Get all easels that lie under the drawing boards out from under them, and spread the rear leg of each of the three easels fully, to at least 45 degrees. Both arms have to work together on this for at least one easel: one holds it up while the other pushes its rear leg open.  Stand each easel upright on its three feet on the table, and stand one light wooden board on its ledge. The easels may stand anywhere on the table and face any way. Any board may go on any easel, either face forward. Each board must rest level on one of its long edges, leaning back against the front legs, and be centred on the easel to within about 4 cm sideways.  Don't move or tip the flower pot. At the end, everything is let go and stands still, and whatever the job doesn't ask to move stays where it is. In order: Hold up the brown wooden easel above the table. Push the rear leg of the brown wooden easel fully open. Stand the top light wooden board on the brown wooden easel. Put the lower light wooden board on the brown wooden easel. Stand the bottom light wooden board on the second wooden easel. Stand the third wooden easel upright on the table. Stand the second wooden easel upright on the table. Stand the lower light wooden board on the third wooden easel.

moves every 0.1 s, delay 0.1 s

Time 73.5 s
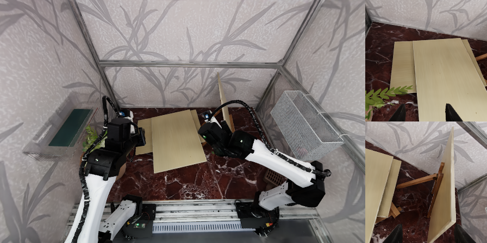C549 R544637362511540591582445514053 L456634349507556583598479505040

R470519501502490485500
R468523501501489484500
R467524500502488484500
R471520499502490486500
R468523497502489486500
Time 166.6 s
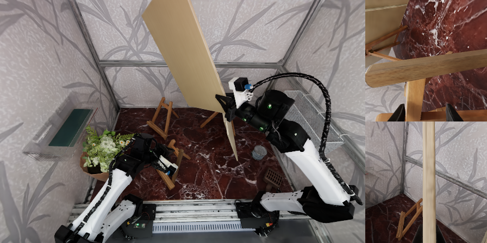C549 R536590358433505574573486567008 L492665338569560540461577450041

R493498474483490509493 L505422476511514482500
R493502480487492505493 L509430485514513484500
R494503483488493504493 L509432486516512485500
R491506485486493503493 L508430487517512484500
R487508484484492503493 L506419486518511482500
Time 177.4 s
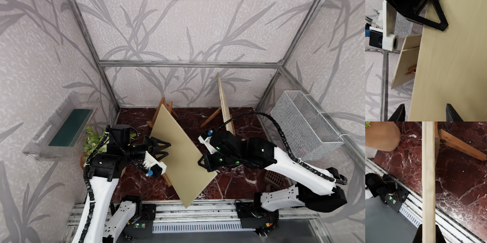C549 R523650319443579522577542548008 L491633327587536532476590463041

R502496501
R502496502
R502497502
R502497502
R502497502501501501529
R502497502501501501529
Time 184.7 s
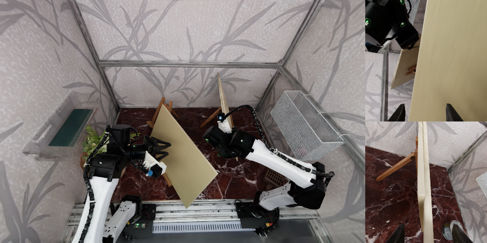C549 R561645361530542585589455491049 L491633327587536532476590463041

R498503499499498503500
R498503499
R499502499499499501460
R499500500499500500460
R499500500500500500470
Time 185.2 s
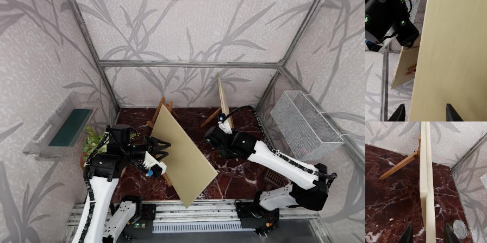C549 R560645360528544585590457492009 L491633327587536532476590463041

R500500500500500500491
R500500501500500499493
R499500500500500500493
R499500500500500500493
R499499500
R499500500
R499500500
R499499500
R503490501503502499493
R506480502506503499493
R509471502508505498493
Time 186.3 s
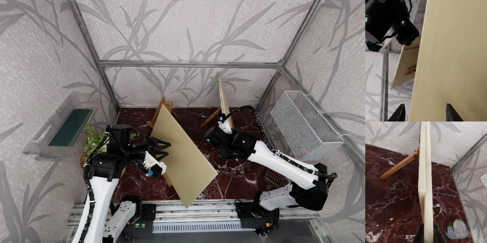C549 R560645360528544585590457492008 L491633327587536532476590463041

R512463503511506498493
R519453502512507499493
R527446501513508499493
R536440498514507498493
R542438495514507497493
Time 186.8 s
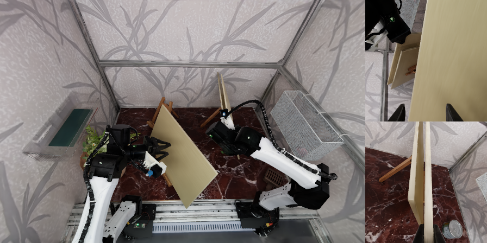C549 R563636360529544585590458491008 L491633327587536532476590463040

R550430489516506497493
R542439491515506498493
R546434488517506498493
R546430484518505498493
R548422480519504498493
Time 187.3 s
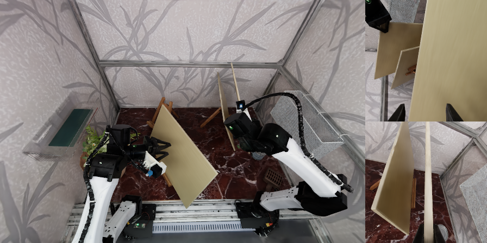C549 R574621357527539588590458491008 L491633327587536532476590463040

R540433483518505499493
R532432482519501502493
R524434482519497502493
R510433485519492505493
R502430486520489509493
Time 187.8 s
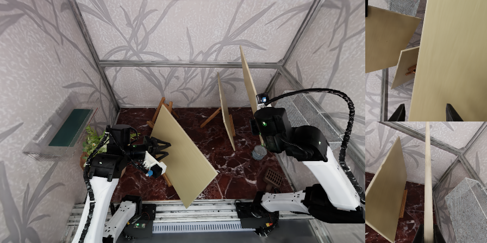C549 R583602351520528594590457493008 L491633327587536532476590463040

R492433489519486512493
R486438492518485513493
R482441494518484514493
R479441495518483515493
R476437495519482518493
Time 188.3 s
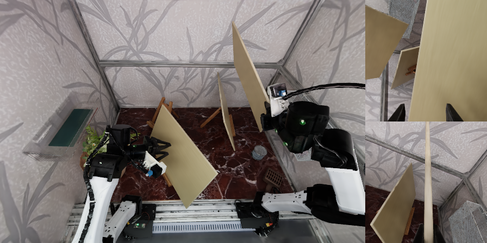C549 R576586348497516599592461509008 L491633327587536532476590463040

R475433495519481520493
R474430495520479523493
R474429494521478524493
R473431493520476526493
R473431492519475527493
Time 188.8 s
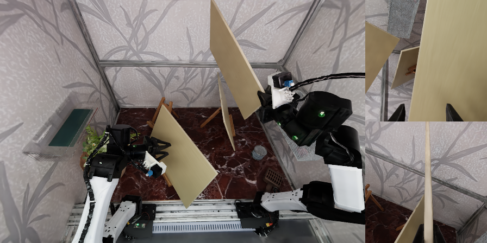C549 R566576349475508596591469526008 L491633327587536532476590463040

R467437494516473527493
R461442496514471527493
R471447493513477524493
R471455496511479522493
R473458498509481520493
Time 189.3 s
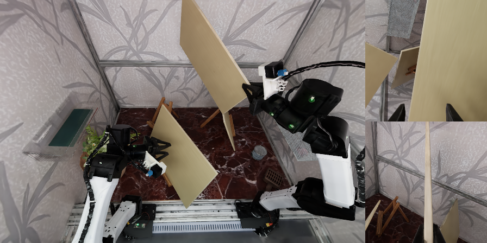C549 R552575354452508587585479549008 L491633327587536532476590463040

R472459503508482520493
R480455499510486520493
R482460502509487519493
R483462503508487518493
R481466509506487518493
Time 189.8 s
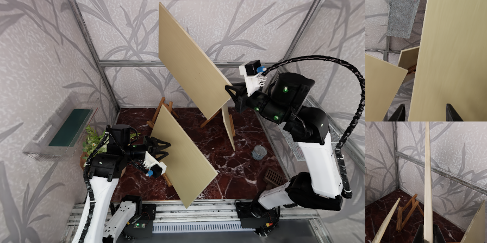C549 R542581359439515578577488563008 L491633327587536532476590463040

R483464508508490516493
R483467511507490516493
R486467511507490517493
R488467513506490517493
R491462509508492517493
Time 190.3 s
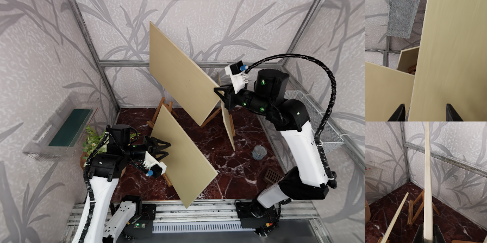C549 R535591369434526570573499569008 L491633327587536532476590463040

R487467512507492516493
R486471513506492516493
R485473516505492516493
R488468512508494515493
R484472513507494514493
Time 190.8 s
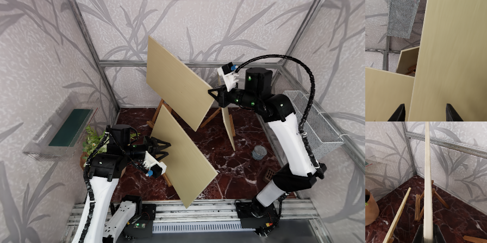C549 R531601377431534564570511571008 L491633327587536532476590463040

R482475514506495514493
R479479516504494515493
R483474513506495514493
R481477513506496514493
R479478512506496514493
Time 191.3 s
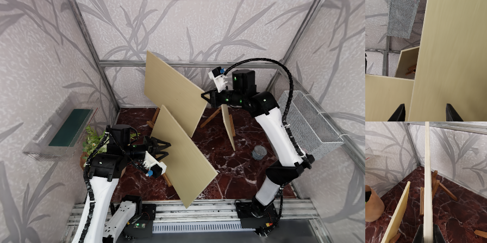C549 R526612383430542557569520569008 L491633327587536532476590463040

R475483513504496514493
R476479512506495513493
R473485512505495513493
R470488510504495512493
R468488507504495512493
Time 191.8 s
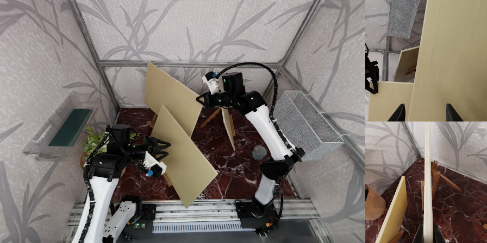C549 R522623388431550553570529565008 L491633327587536532476590463040

R468482505506495513493
R469481505506495513493
R472478506507496513493
R474475507508496513493
R475473506509496513493
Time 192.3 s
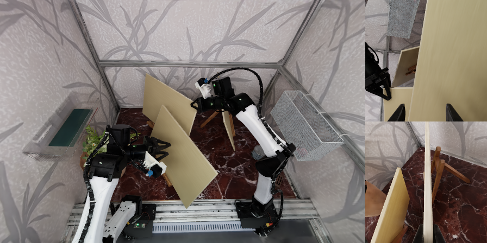C549 R516632389432556547571534562008 L491633327587536532476590463040

R476470506510496513493
R477468505510496514493
R478468505510496513493
R478470505510496513493
R478472505509496512493
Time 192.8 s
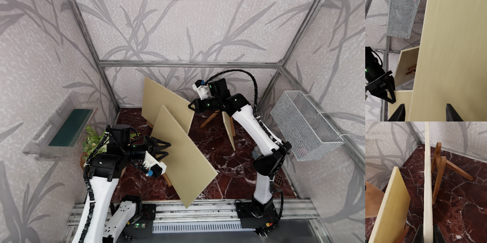C549 R514635390431556546571536561008 L491633327587536532476590463040

R477474504509496512493
R479473503509496512493
R480472501509495511493
R481472501509495511493
R481471501509495511493
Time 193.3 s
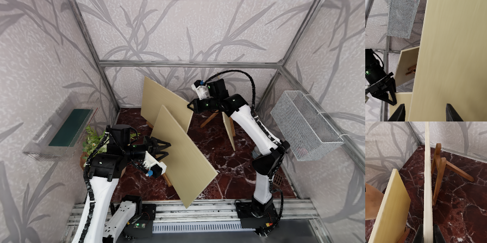C549 R513636390431556546571537561008 L491633327587536532476590463040

R481471500509495511493
R482471500509495511493
R483471500509495511493
R485472501509496510493
R488474503508497509493
R494477506508499507493
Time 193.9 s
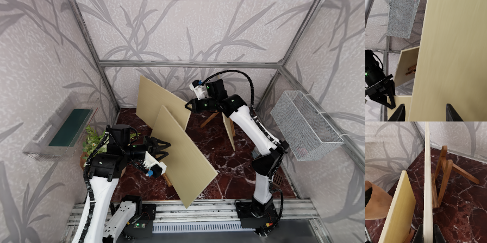C549 R508633388426552543566540564008 L491633327587536532476590463040

R499481509508501505493
R502484510507502504493
R503488509506503502493
R503492506504502501493
R503496503
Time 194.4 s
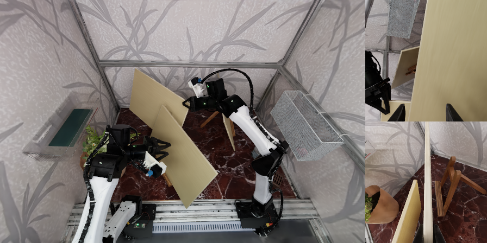C549 R506629390423546545563539567008 L491633327587536532476590463040

R504498502
R504499501
R504499501
R503499500
R503499500
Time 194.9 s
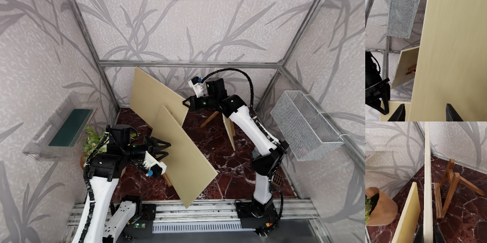C549 R506629390424546546564539567008 L491633327587536532476590463040

R502499499
R502498499
R501499499
R501499498
R501499498
R501499498
R501499498
R501499498
R511499507499499499493
R520500515499497499493
R525504520499497499493
R522512523499496499493
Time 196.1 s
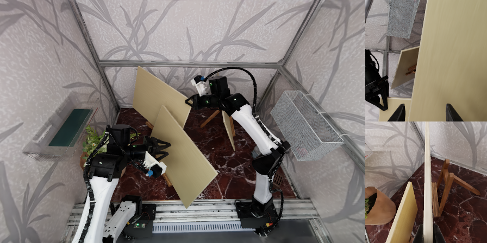C549 R514626394424545548564537567008 L491633327587536532476590463040

R511527519497495498493
R502535513496493498493
R494538507495493499493
R491536503495494498493
R490529500497496500493
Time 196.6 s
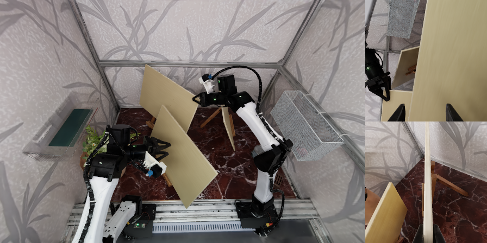C549 R519634399425548545564537567008 L491633327587536532476590463040

R491520500499497501493
R492518499500497502493
R493513497
R494506497502498502493
R495504497
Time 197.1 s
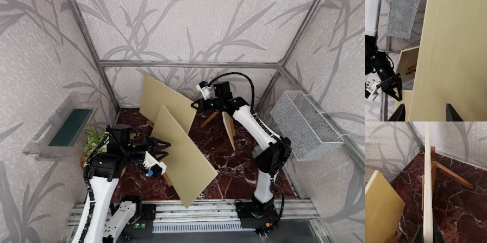C549 R518643399424549543563539567008 L491633327587536532476590463040

R496505499500499502493
R496507499
R496507498
R497508499498499502493
R499510501497499503493
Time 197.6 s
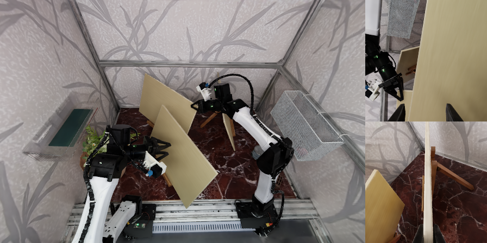C549 R518644400423547544563539567008 L491633327587536532476590463040

R499511501497499503493
R498510499496498502493
R498509498496498501493
R497508498496498501493
R497508498496498501493
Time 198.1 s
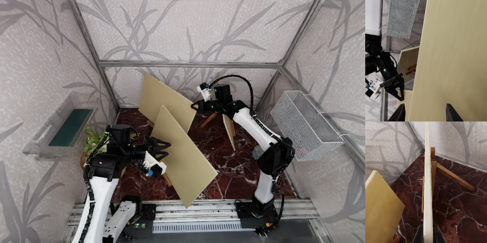C549 R518644400423546544562540567008 L491633327587536532476590463040

R497508498496498501493
R497508498496498501493
R497508498496498501493
R497508498497498501493
R497508498497499500493
R498508499
R498505499
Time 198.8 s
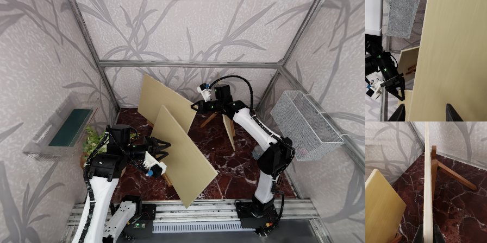C549 R518645400422545543561541567008 L491633327587536532476590463040

R498505500
R498505500
R499505500
R499504500
R499504501
R499504501
R500504501
R500504501
R500503501
R500503500
R500503500
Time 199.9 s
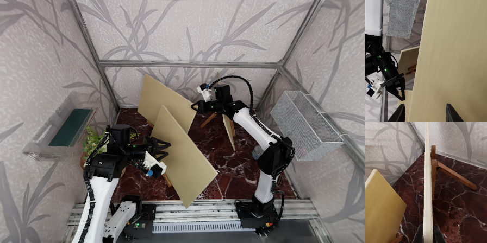C549 R518645400422545543561543567008 L491633327587536532476590463040

R500503500
R500503500
R500503500
R500503500
R500503500
R500502500500500499529
R500502500500500499529
R501503500499500499522
R502505499
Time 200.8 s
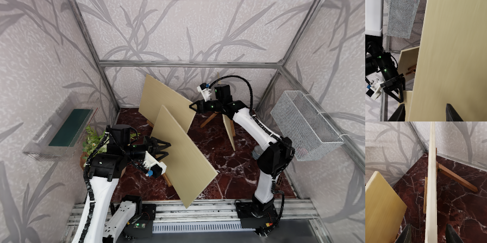C549 R518644400421544543560542568036 L491633327587536532476590463040

R502506499
R502505499
R508494500
R513483501
R518473502
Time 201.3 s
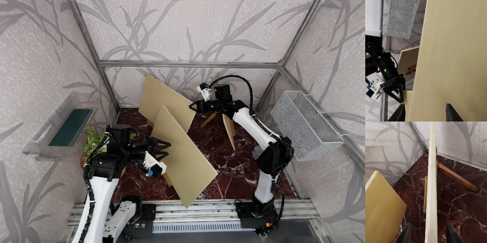C549 R518642400421544542560542568036 L491633327587536532476590463040

R520471501499501500500
R520467502499505501500
R515465501500508502500
R509478500499507501500
R508493502497506500500
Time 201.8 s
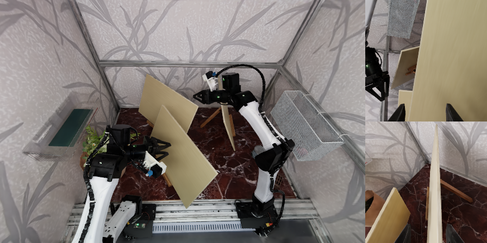C549 R522624401421537548560539570036 L491633327587536532476590463040

R508508503494505499500
R507510503494504499500
R506508503496504499500
R505506504496504499500
R504505503497503499500
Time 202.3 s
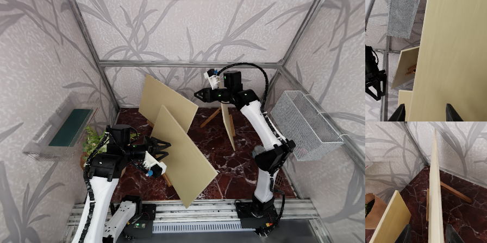C549 R523625401422539548562540567036 L491633327587536532476590463040

R503504502498502499500
R501502501
hold
hold
hold
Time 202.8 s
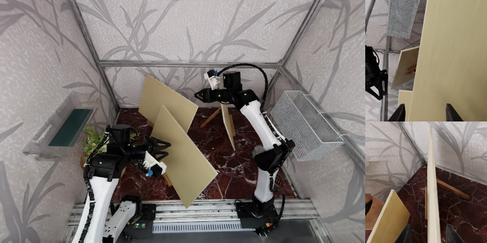C549 R523626402423541549564541565036 L491633327587536532476590463040

hold
hold
hold
hold
hold
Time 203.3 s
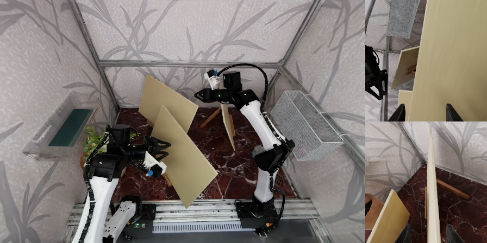C549 R523626402423541549564541565036 L491633327587536532476590463040

hold
hold
hold
hold
hold
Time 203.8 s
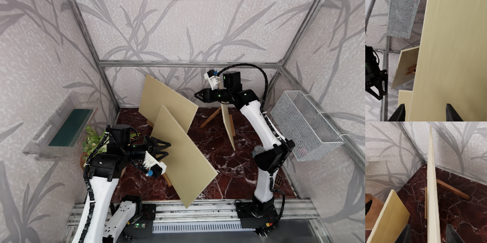C549 R523626402423541549564541565036 L491633327587536532476590463040

hold
hold
hold
hold
hold
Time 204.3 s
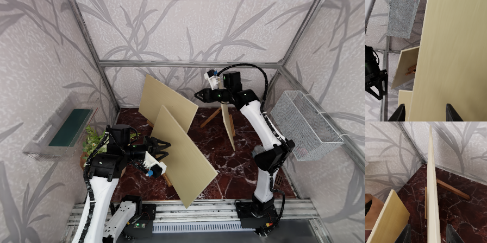C549 R523626402423541549564541565036 L491633327587536532476590463040

done
